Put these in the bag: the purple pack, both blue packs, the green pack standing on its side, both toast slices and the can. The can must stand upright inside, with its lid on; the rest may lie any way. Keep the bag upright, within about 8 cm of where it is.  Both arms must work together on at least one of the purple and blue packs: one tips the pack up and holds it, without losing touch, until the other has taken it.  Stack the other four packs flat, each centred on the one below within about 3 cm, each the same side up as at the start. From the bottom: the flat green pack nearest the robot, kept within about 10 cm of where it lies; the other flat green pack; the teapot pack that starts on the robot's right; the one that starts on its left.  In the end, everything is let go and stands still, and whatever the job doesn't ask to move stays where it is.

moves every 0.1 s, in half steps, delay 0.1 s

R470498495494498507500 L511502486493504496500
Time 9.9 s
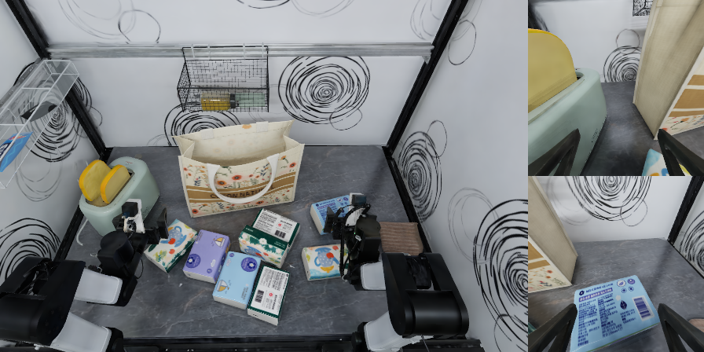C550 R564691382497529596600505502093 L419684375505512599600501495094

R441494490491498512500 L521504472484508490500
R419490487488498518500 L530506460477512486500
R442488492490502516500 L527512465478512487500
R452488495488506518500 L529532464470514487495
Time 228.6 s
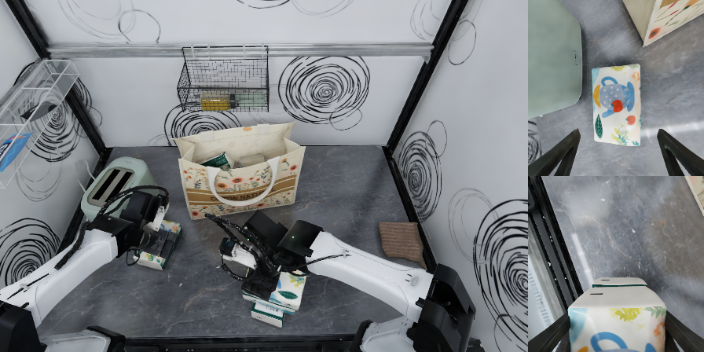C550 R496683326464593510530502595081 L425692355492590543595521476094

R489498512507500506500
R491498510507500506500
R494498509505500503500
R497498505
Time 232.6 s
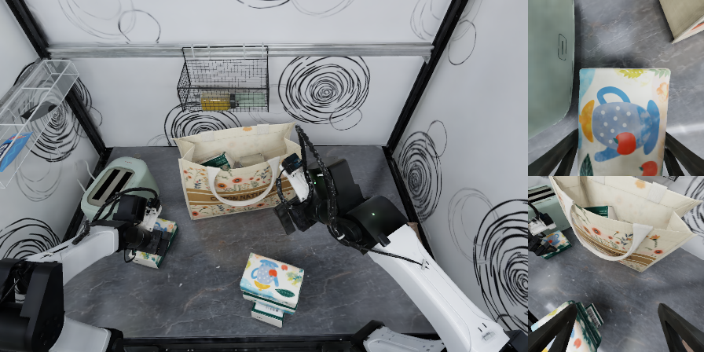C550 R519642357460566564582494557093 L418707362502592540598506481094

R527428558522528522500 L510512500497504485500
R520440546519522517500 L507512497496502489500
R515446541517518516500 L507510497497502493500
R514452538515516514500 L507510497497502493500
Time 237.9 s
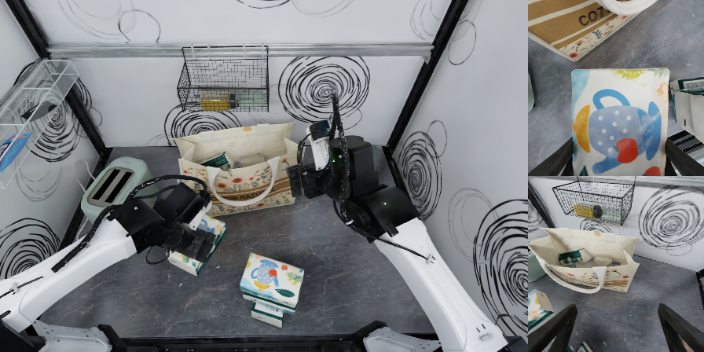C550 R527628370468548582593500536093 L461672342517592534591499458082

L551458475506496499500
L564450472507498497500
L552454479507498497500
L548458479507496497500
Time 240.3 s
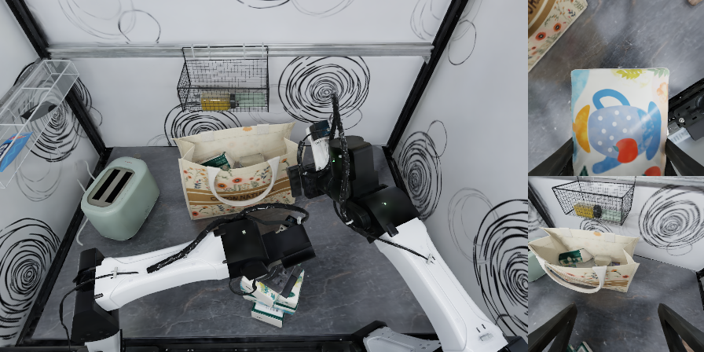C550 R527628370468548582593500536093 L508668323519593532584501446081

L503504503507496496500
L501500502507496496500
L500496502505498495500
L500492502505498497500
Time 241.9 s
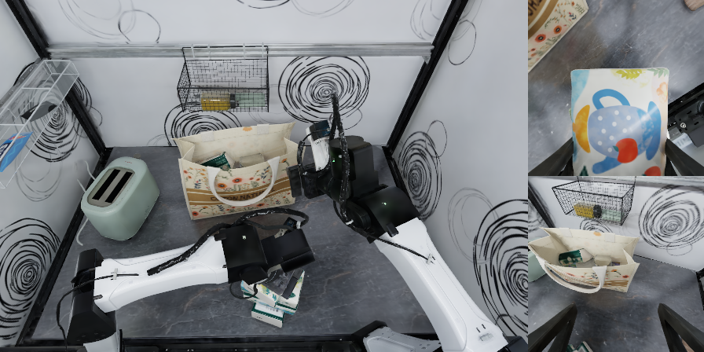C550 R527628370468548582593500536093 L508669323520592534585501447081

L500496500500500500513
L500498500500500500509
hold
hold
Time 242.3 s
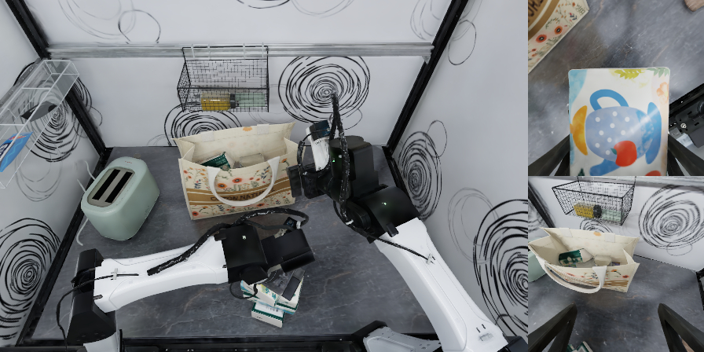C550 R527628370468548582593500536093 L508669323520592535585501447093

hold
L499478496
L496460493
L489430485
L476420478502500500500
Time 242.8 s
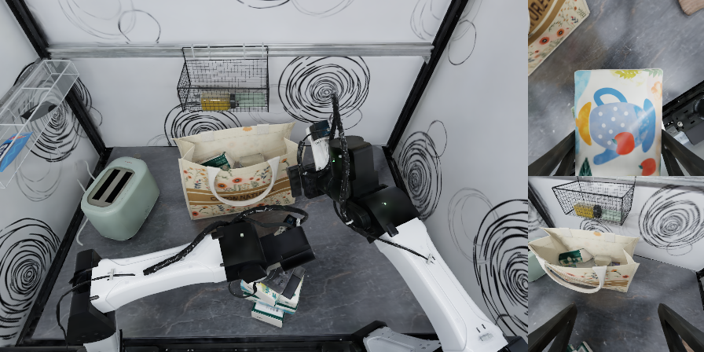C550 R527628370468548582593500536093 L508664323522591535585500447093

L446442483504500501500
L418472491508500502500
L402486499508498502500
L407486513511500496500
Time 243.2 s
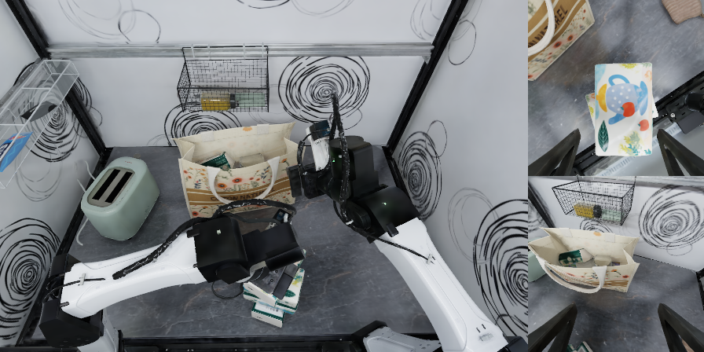C550 R527628370468548582593500536093 L501655320524590537585499447093

L417488528512500493500
L423496537512500495500
L429496539512502495500
L431496539514502493500
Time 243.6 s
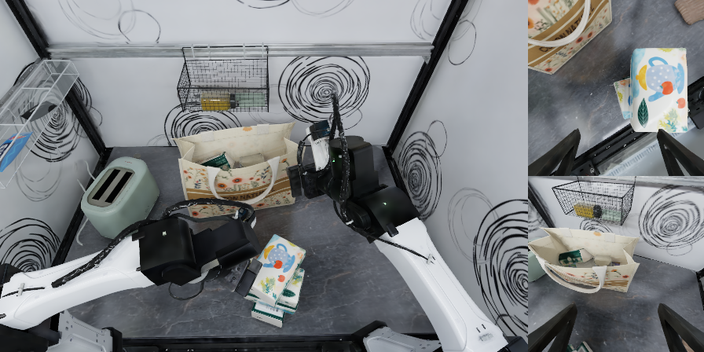C550 R527628370468548582593500536093 L485653322525587541586499449093

L432498537514504493500
L432498535514504493500
L433498533514506493500
L435500530512506493500
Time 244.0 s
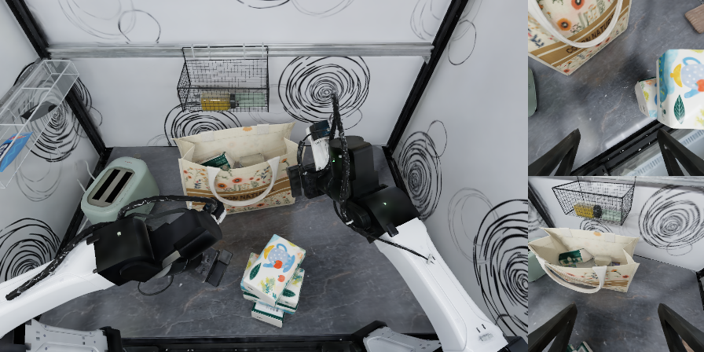C550 R527628370468548582593500536093 L469652328527583549588500452093

L436502528512508493500
L438502526512508493500
L445502524512508495500
L469500517509510496500
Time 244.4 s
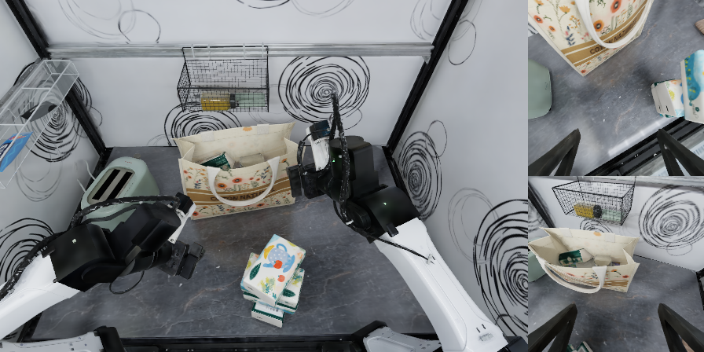C550 R527628370468548582593500536093 L456652332528579554589499454093

L480502516509512496500
L484504515507512496500
L480504514507508496500
L487500513507510496500
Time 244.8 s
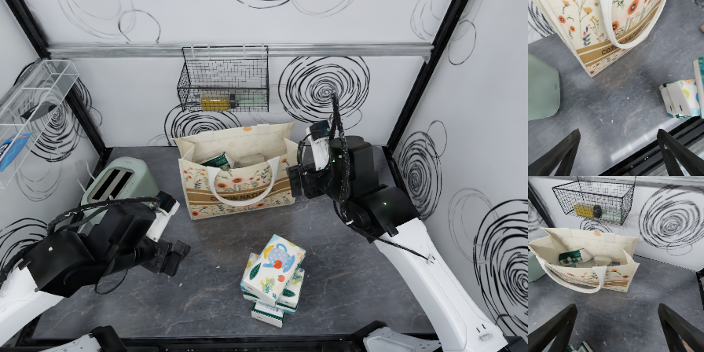C550 R527628370468548582593500536093 L449653333529577557589500455093

L493500511507510496500
L497502512507510497500
L498502510505508497500
L499500512505508495500
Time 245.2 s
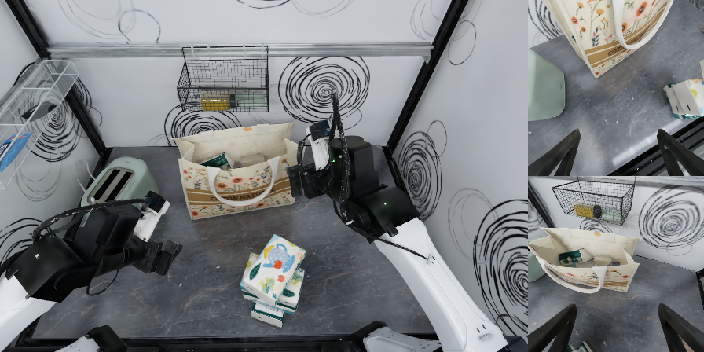C550 R527628370468548582593500536093 L445653334530575559589501455093

L497500512505508495500
L500500510505508495500
L506498510505508497500
L512498509503508497500
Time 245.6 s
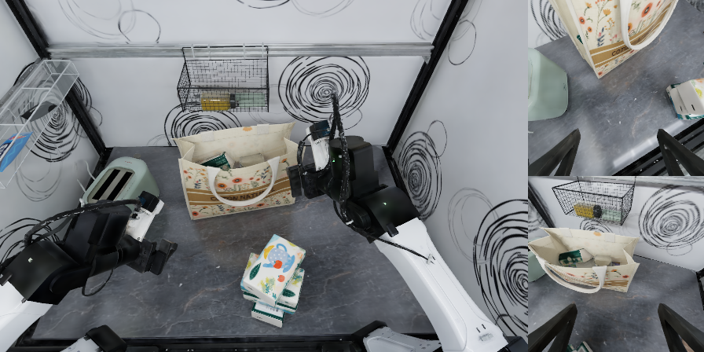C550 R527628370468548582593500536093 L442653335530574561589500455093

L514500510503508497500
L512500509503506497500
L512500509503506497500
L510500509503506497500
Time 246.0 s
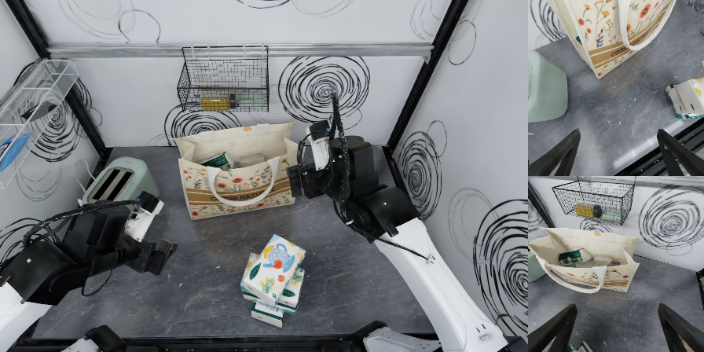C550 R527628370468548582593500536093 L442653335531573561589500454093

L510500509
L507498506
L505498503
hold
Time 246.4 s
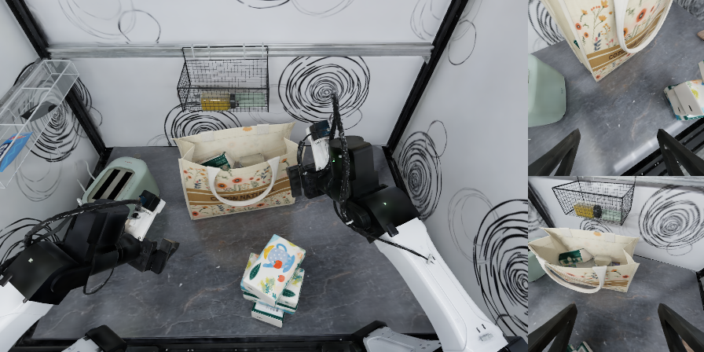C550 R527628370468548582593500536093 L443652336534572561588500452093

hold
hold
hold
hold
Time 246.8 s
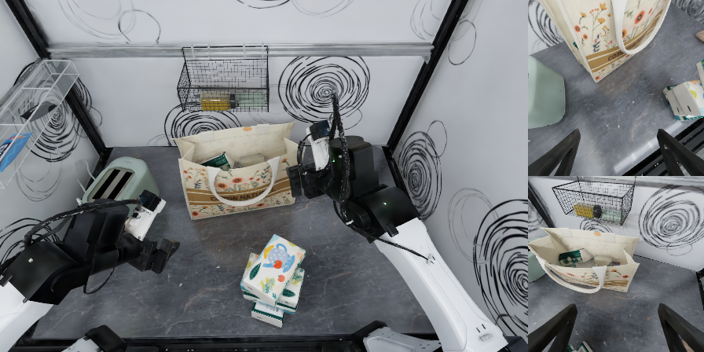C550 R527628370468548582593500536093 L444652336534572561587500452093

hold
hold
hold
hold
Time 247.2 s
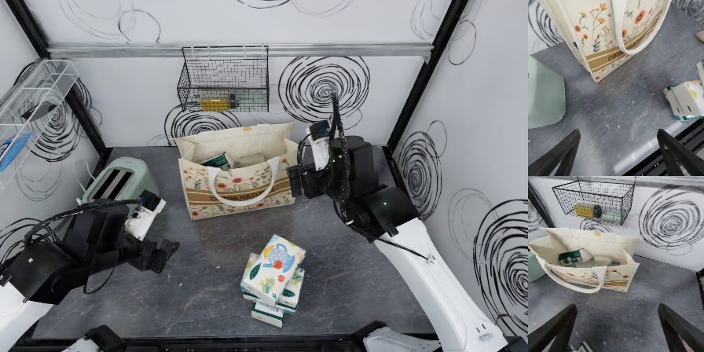C550 R527628370468548582593500536093 L444652336534572561587500452093

hold
hold
hold
hold
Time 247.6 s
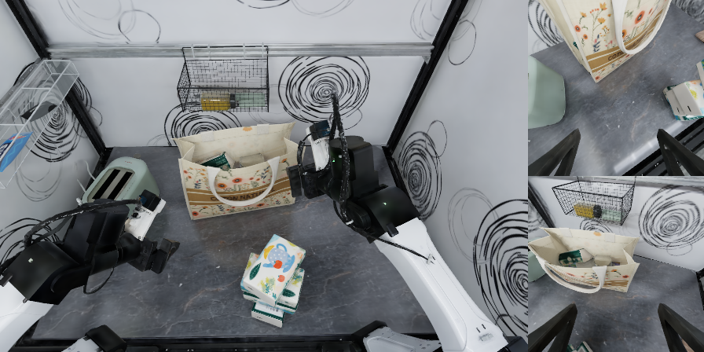C550 R527628370468548582593500536093 L444652336534572561587500452093

hold
hold
hold
hold
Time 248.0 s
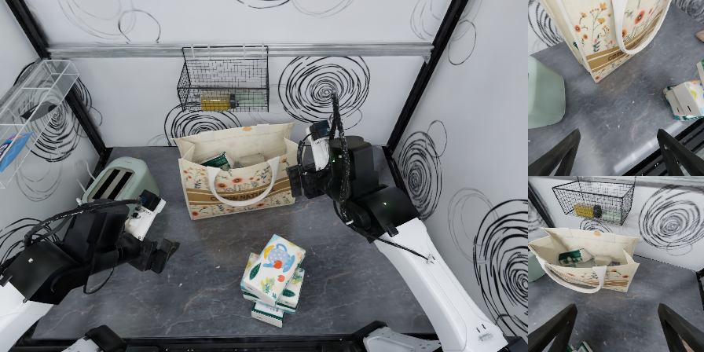C550 R527628370468548582593500536093 L444652336534572561587500452093

done
